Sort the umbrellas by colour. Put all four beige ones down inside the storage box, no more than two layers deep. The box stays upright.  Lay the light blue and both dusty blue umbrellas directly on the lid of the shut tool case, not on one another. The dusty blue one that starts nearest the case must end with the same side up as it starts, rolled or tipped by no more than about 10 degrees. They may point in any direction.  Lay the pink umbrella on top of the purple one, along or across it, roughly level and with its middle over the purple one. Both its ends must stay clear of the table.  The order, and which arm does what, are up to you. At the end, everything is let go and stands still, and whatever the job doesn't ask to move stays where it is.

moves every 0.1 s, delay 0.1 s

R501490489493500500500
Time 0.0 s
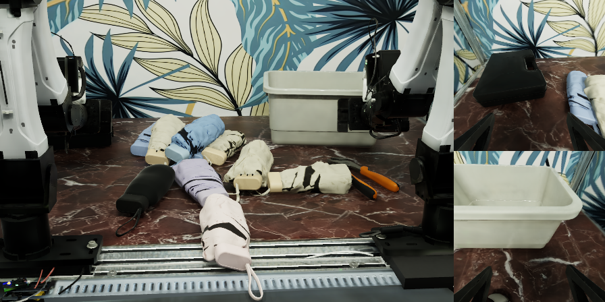C520 R575584519507541591600499493094 L424580513491529595600504508094

R501480478487500501500
R494468469481501502500
R487466465477502502500
R475486465473502502500
R471506463472504500500
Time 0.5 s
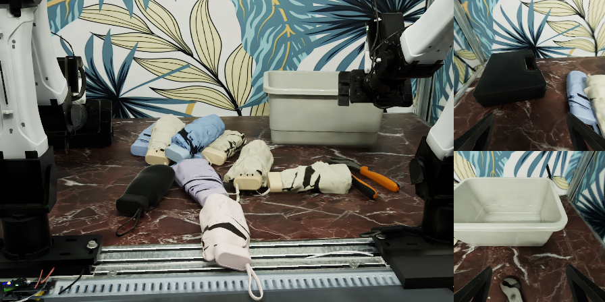C520 R572568513504549587600501495094 L424580513491529595600504508094

R471515464473507499500
R472510468478509498495
R473501475483510498495
R473496479486511499500
R473495481487511499500
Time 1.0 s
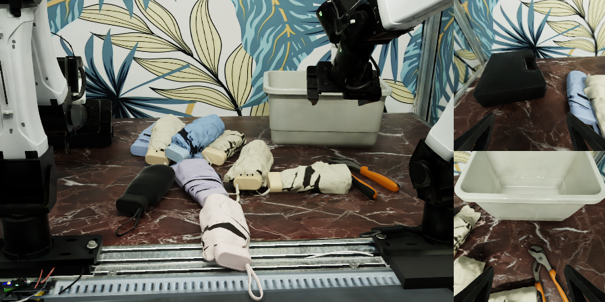C520 R554569503502571571600501496090 L424580513491529595600504508094

R472496481488511499500
R472497481489510498500
R473503481489510498500
R473507482490510498500
R473510483490509498500
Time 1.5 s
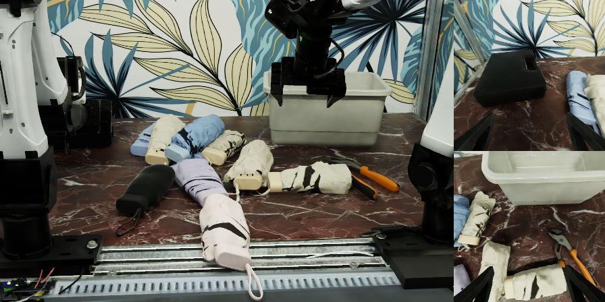C520 R537569497504581559600502490090 L424580513491529595600504508094

R473514484491509498494
R473516485492508499494
R475517486492507499500
R483511489494506499500
R485508491495505500500
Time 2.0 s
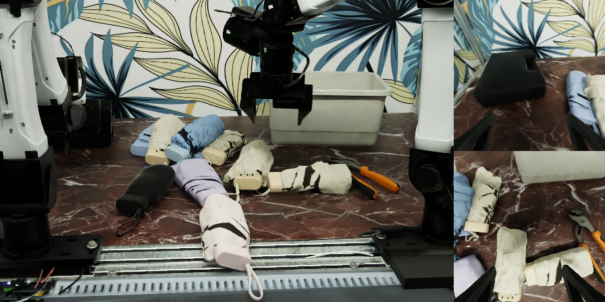C520 R523577492507587549599500484084 L424580513491529595600504508094

R486506492496505500500
R486508492495503500500
R488508492495503499500
R491506493496502499500
R492503493497502499500
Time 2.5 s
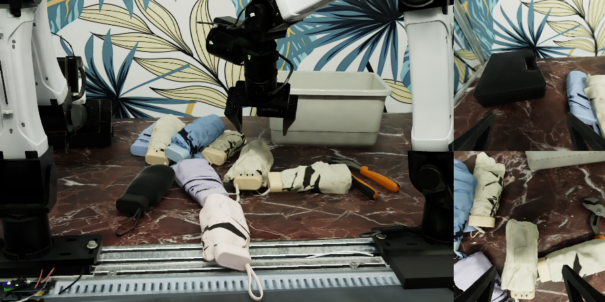C520 R517581490507589544598502481084 L424580513491529595600504508094

R493503494497502498500
R494503494497501498500
R495503495497501498500
R496503494497501498500
R497501495498501498500
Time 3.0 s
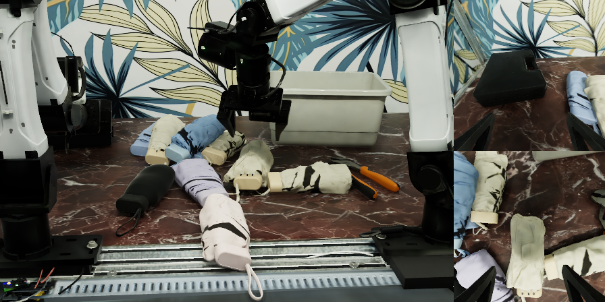C520 R514583489506590542598503479084 L424580513491529595600504508094

R499500496498501497500
R501499496499500497500
R501498497499500497500
R502499497499500497500
R502499497499500497500
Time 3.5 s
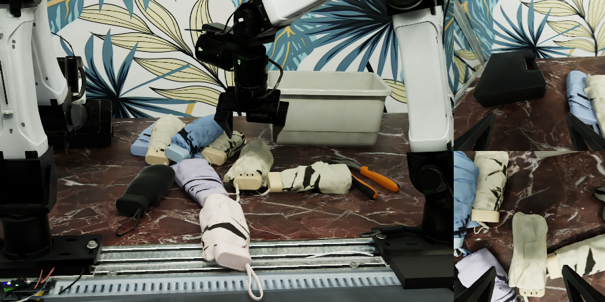C520 R513583489506591542598503479084 L424580513491529595600504508094

R502499498
R502499498
R502499499
hold
hold
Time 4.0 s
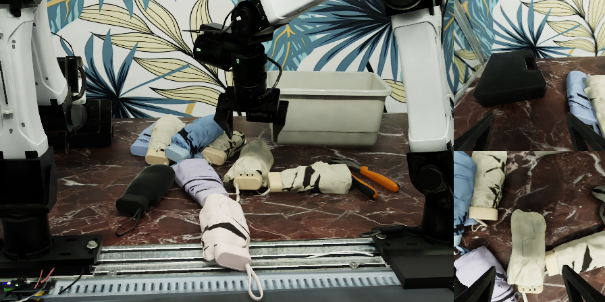C520 R513583488508591540598501479084 L424580513491529595600504508094

hold
R500500502
hold
hold
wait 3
R500514506
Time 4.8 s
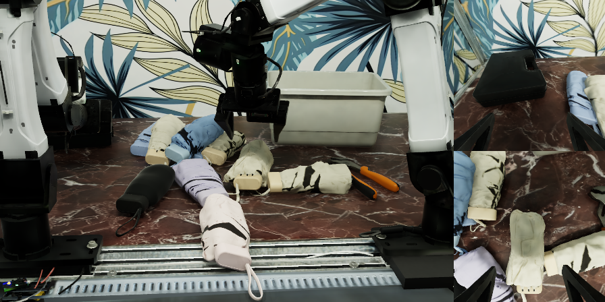C520 R513583488509591540598500479084 L424580513491529595600504508094

R500526510
R501534511
R504536509
R505532508
R504526507
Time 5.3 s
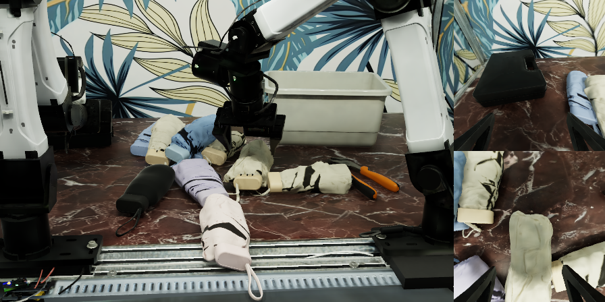C520 R512592490509591541598500478084 L424580513491529595600504508094

R503522506
R504519504
R505517503
R506514501
R507514501
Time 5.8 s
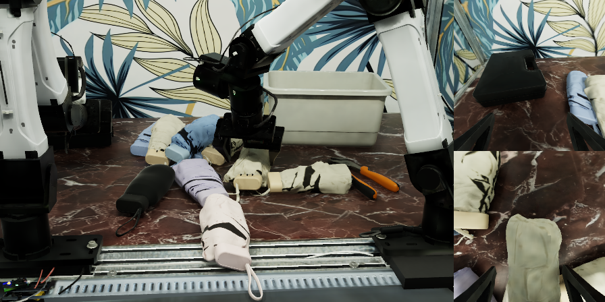C520 R512597493508590542598501478084 L424580513491529595600504508094

R507515500
R508517500
R508517499497499498500
R508514499
R507510498
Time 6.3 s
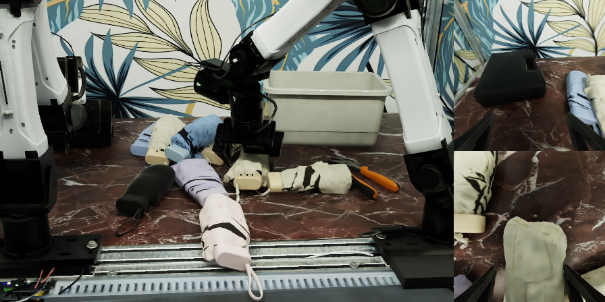C520 R512600494508590542598501479084 L424580513491529595600504508094

R507509497
R507508497
R507508497
R506507497
R503505497
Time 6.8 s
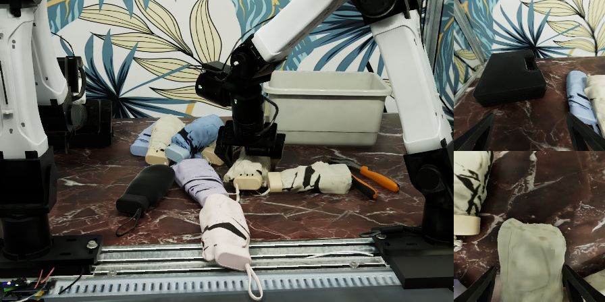C520 R513602494509591541598500479084 L424580513491529595600504508094

R500503497
R499502498
hold
R500501499500500500460
R500500500500500500460
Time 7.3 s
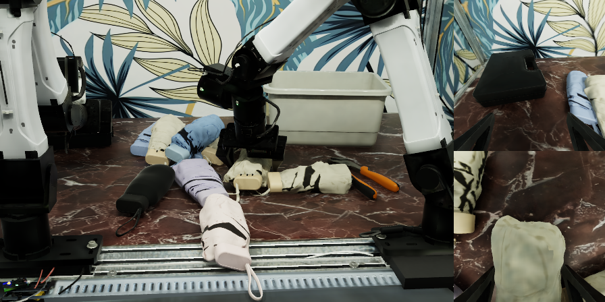C520 R514603493509591540598500479074 L424580513491529595600504508094

R500500500500500500460
R500500500500501500460
R500500500500501500460
R500500500500501500460
hold
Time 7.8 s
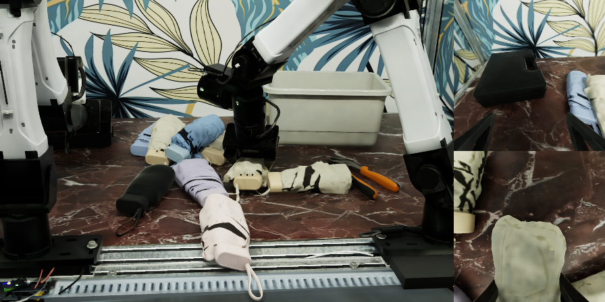C520 R514603493509591540598500479054 L424580513491529595600504508094

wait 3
R499484501 L503497500
R499469501501499500490 L505495500499501500500
R500464501 L506493501
R499452505502493500490 L508488502499502500500
R499441508502488499490 L509485504499503500500
R498438508503486500490 L509483505
R499436510503481498490 L512481505498503500500
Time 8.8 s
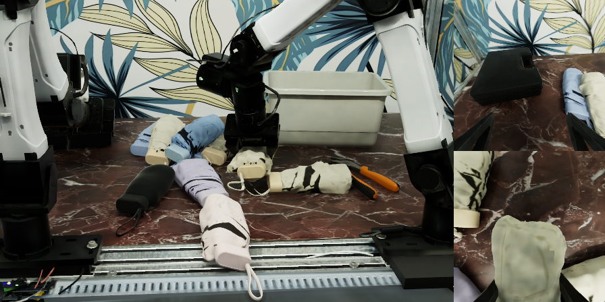C520 R514595493511592538599495485054 L426579512493532594600504505094

R503439509503477496490 L516481504497504500500
R505438509502474493490 L519480505495505500500
R505435510503472493490 L521482504495505500500
R503446508504479496490 L515490503495503500500
R505445507504481497490 L513494501495502501500
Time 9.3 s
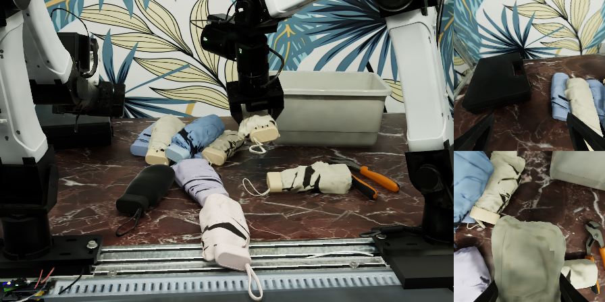C520 R515579496508592539599487510054 L433572514500535594600505498094

R506443507504482497490 L511495501495502501500
R507436510504481497490 L514489503496503501500
R511435518506479498490 L516484505497503500500
R516440524506477497490 L519484505497504500500
R517451520506480497490 L515487504497503500500
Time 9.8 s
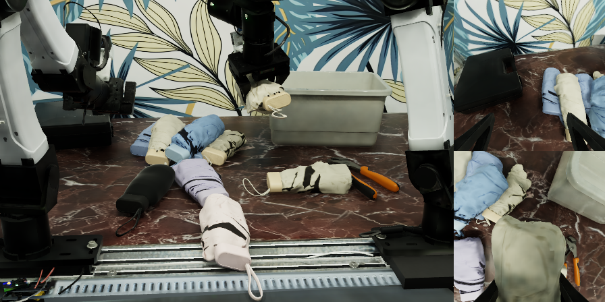C520 R517565501505591541593481530054 L439572514504543590600506492094

R518461525506478497490 L515489503497503501495
R518468528507476497490 L516489503496503501495
R513470525507478499490 L515488503497502501500
R513468532510478500490 L515488504497503500500
R511468536511476501490 L515491503496503501500
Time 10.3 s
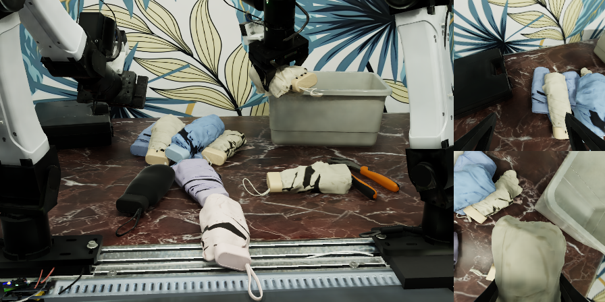C520 R527562510504591540583474550054 L446571515509548587599506486090

R507468533511478502490 L514492503497502500500
R509469537512477502490 L517492504497503501500
R508470540513475502490 L517495504495503501500
R504471536513477502490 L515495504496502501500
R506472541514476502490 L515495504496502501500
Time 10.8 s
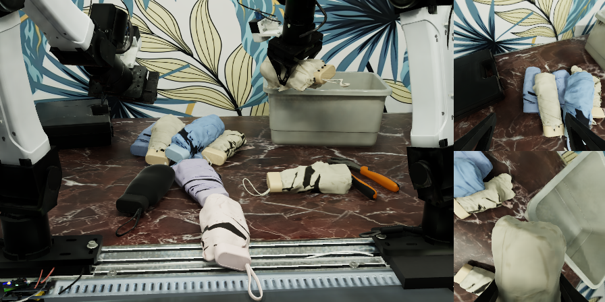C520 R535560521497590543569471566054 L453569515514552584598507480090

R506474544514475501490 L516496503495503501500
R503476539513477502490 L514496504496502501500
R506476542513477501490 L516496504496503501500
R506475543514474501490 L518497504495503501500
R502473539514477502490 L516497504496502501500
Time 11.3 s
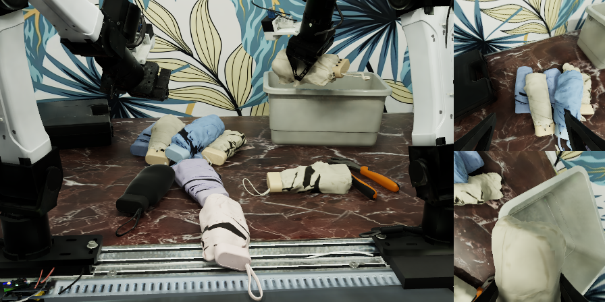C520 R543560533490589545552466579054 L459569515517557580596507474090

R506474541515476502490 L517497504496503501495
R507473541515474502490 L517498503495503501495
R502472538515476503490 L515498504496502501500
R506475540515476503490 L516499503496503501500
R506477539515475502490 L517500503496503502500
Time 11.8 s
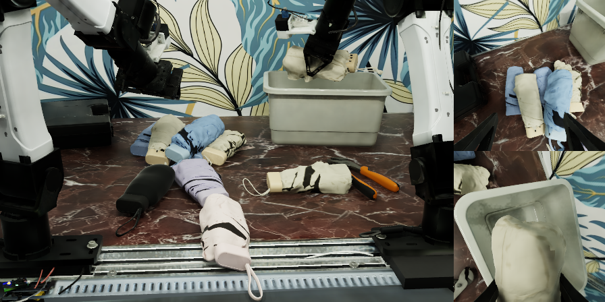C520 R551560547480586547533461586054 L466569516520562576595508469085

R503477535514476503490 L516500503496503502500
R503489531511479503490 L517500504496503502500
R500499527508480503490 L515500503496503502500
R498507527507480504490 L516501503496503502500
R495515521505484504490 L516502503497503502500
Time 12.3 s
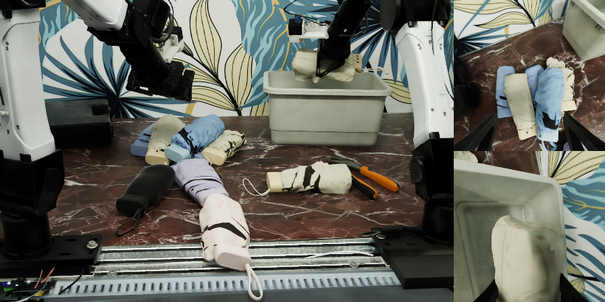C520 R556565560470583547515455588054 L472571517522567571593508464085

R493519514503489504490 L517503503497503502500
R489518511502492504490 L516503503497503502500
R488507511504494505490 L512500504498502501500
R489512512503495505490 L512500504498502501500
R489515513503495505490 L514500503497503502500
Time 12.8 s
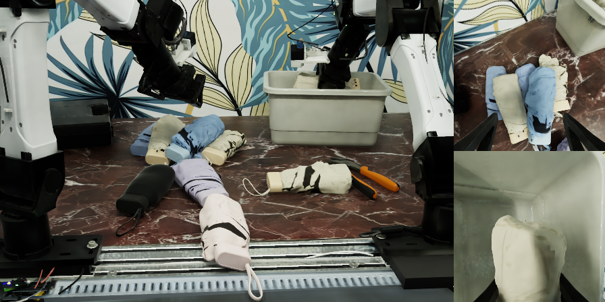C520 R557580563466586539509462592054 L477573517524570567591508459085

R488519513502496505490 L517502503497504502500
R489513513503496505490 L514501503497503502500
R489507513504496505490 L511502502498503502495
R489498515506496505490 L510501502498502501495
R489494516506496505490 L511500502498502501500
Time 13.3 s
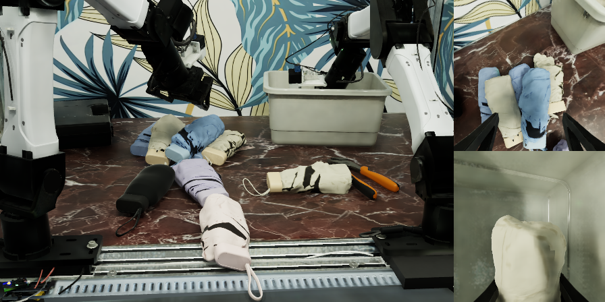C520 R557595563466588532508469595054 L481575518524573564590508456082

R489492516506497505490 L510499502
R490491513506497505490 L509498502499502501500
R490490510505497505490 L507498502
R490489511506497505490 L507498503
R490490511505497505490 L507498503
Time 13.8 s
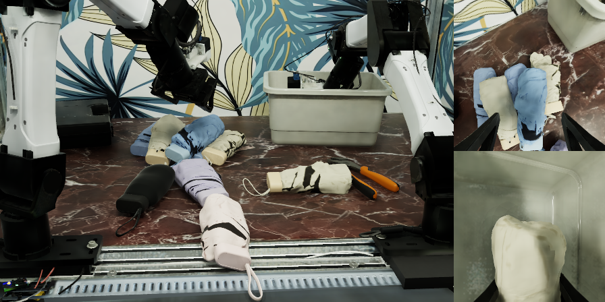C520 R556600565465588531508470595054 L483576517524575562589509455081

R491492511505497505490 L507498502499502501500
R491494510504497505490 L507498502
R492494508504497504490 L506498503
R493493507504497504490 L506498502
R493493505503497503490 L505498502
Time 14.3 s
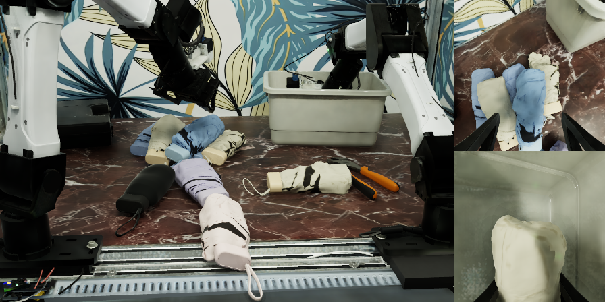C520 R556601567463587532508469595054 L484576518524575561588509454081

R493493505503497503490 L505497502
R493493505503498503490 L505496502
R494493504503498503490 L505496502
R494493504503498503490 L504497502
R495493504502498503490 L502499501
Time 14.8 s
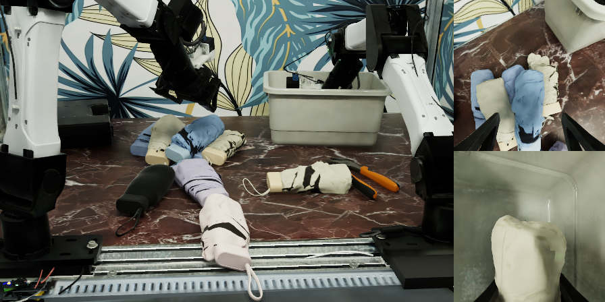C520 R555601567463587532508468594054 L485576518525575561588509453081

R496494503502498502490
R498494502
R499495500
R499496500
R499496500
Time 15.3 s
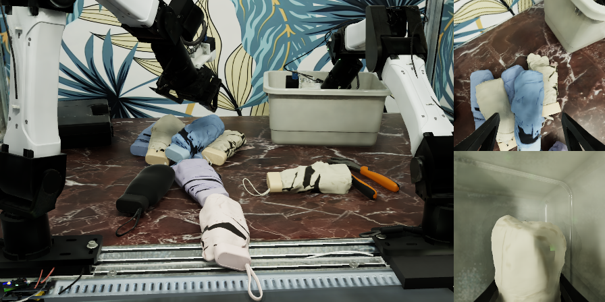C520 R554600568460586533507467594054 L485576518525576561588509453081

R500496500
R500496500
R501496500
R500496500
R500496500
R500496500
R500497500
R500497500
R501497500
R501497500
R500497500
R500497500
R500497500
R501497500501500500519 L499514505
R500497501501500500519 L499527509500501500500
R500497500501500500517 L498533510
L497535508
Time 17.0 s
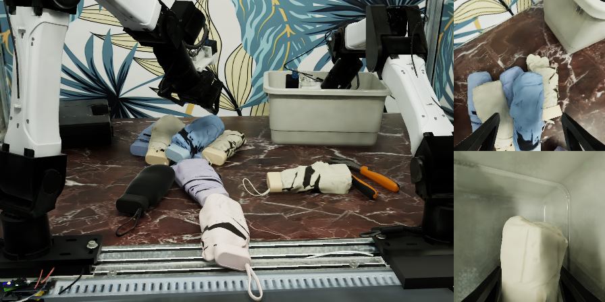C520 R554599568460585534507466594071 L486579520525576561587509452081

R501503499 L495530507
R501506498 L496523508
R501506498 L496520507
R501506499 L496518505
R500503499 L495516503
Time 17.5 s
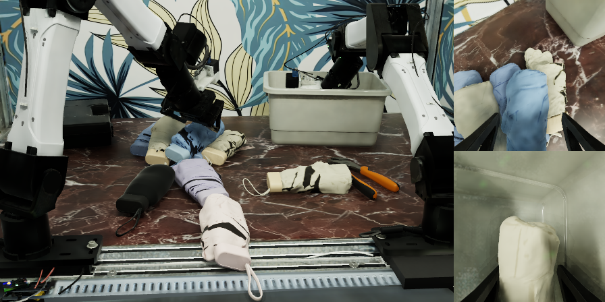C520 R554599568460585534507466594072 L487589522526576560587509451081

R500503500 L494513501
R500503499 L494513501500500500500
R501503499 L494514501
R501503500 L494517501
R501502500 L493518500
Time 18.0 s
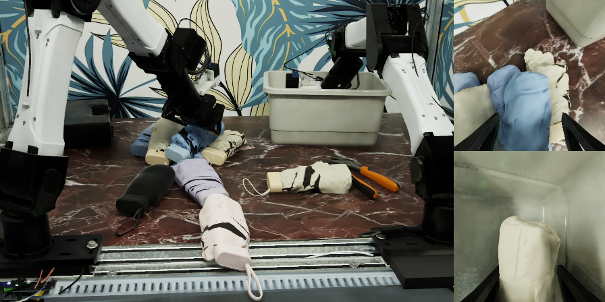C520 R554599568460585534507466594072 L487591524526575561587510451081

L493515499
L493511498
L493509498
L493509497
L493509497
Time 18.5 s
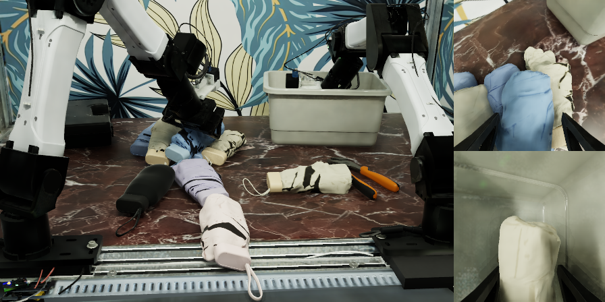C520 R554599568460585534507466594072 L487593524526575561586510451081

L493509497
L494506498
L497503499
R500502500
R500503500
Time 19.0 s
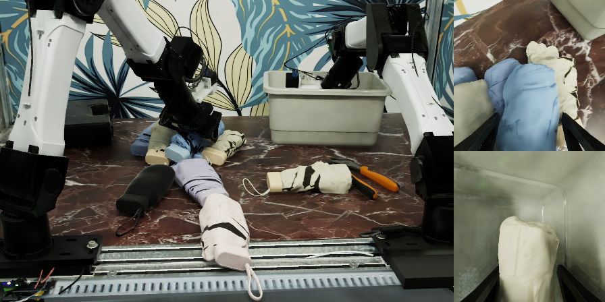C520 R554598568460585534507466594072 L486595523526575560587509451081

R500503499
R501503499
R501503499
R501503499
R500503499
R500503499
R500503499
R501503499
R500503499
R500503499
R500503500
hold
L500500500500500500460
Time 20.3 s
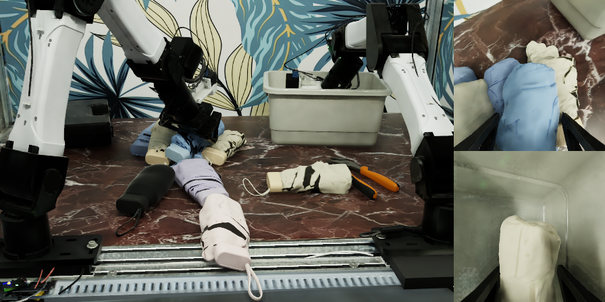C520 R554599568460585534507466594072 L486595523526575561587509451081

L500500500500500500460
L500500500500500500460
L500500500500500500460
L500500500500500500460
L500500500500500500460
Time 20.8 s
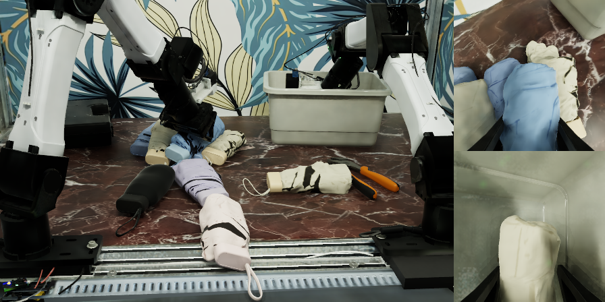C520 R554599568460585534507466594072 L486595523526575560587509451057

hold
hold
hold
R499498500
R500498501
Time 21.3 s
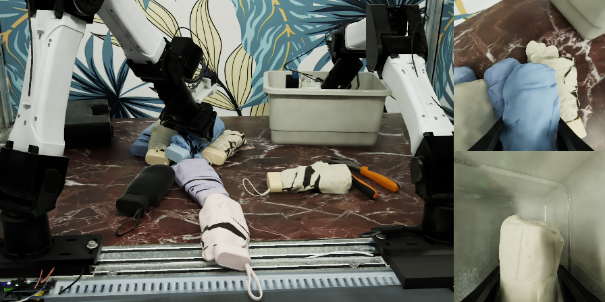C520 R554600568460585533507466594072 L486595523526575560587509451057

R500498501
R500498500
R500498500
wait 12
R501482498502500500500 L501489500
R501465495504500500500 L502477499
R503444492507500500500 L502461499
R503422491510500500500 L501444500
R504410492512500499500 L493431506502497498490
R504413490512500499500 L487423514504496496490
R498431485507503499500 L480431518505494495490
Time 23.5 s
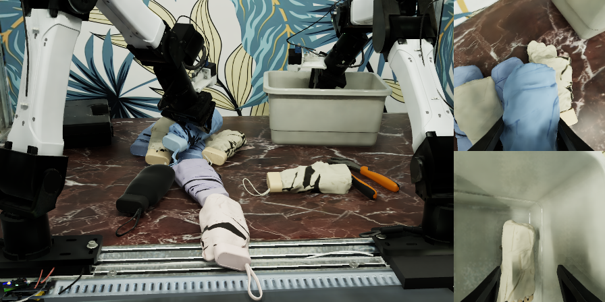C520 R554579566460582541507458590072 L484587522524579556587509451057

R492444482503507500500 L472444518504493496490
R489453481500509500500 L471457515503493496490
R476466478495513502500 L469463516503493496490
R468476475492517503500 L468462520506493495490
R473482480492516503500 L475461520507494495490
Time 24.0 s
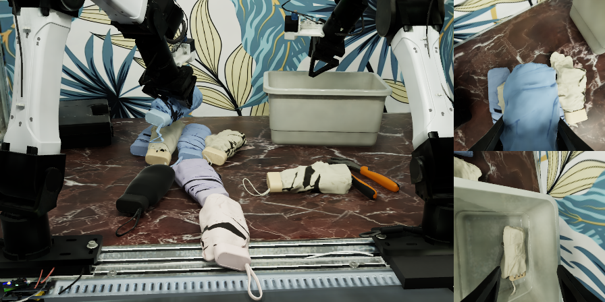C520 R550562561463581546513455588072 L472578528519580557591507460057

R473485480492519504500 L473463522508494495490
R475487480492521505500 L472464524509494495490
R480486484494520505500 L477467522509495495490
R476486481493520506500 L472470524509494496490
R474488480493521507500 L471471527509494496490
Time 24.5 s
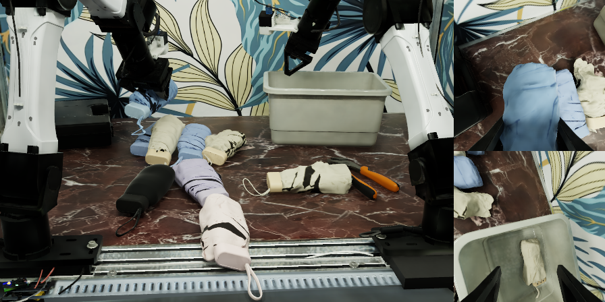C520 R537560554468584544530465589072 L459575534515579559595505470057

R478489483493519506500 L477472526509495496490
R475489481493519507500 L473475528509494496490
R474487481494521508500 L471478528508494496490
R478486485496519507500 L476477527508495496490
R475485484496520508500 L472476529509494496490
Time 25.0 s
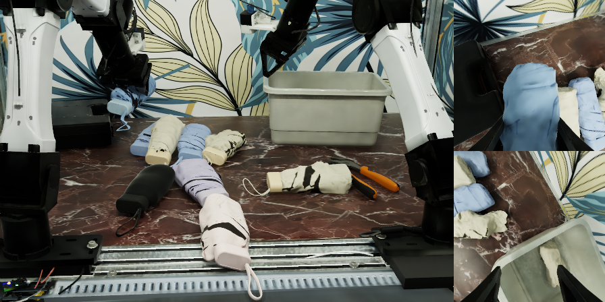C520 R525561547471587540549477584072 L446574540511578562598502479057

R473485483495521508500 L470475529510494496490
R478485485496519508500 L475475527510495497490
R474484485497520509500 L471475529510494497490
R473485485497521510500 L469474531510493497490
R477486488498519509500 L474473529510494497490
